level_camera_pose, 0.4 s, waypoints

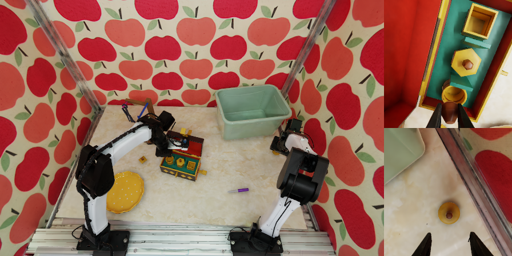R 435 820 486, 21 91 35, 87 0 -50, 48. L -117 777 438, 22 97 2, 0 2 -100, 20. Camera 885, -1 79 61, 100 1 0
R609705371521591535587500450048 L471694360522597502500502400020

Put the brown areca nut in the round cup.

R608705371520591535587500451048 L470700358521598501500501400000
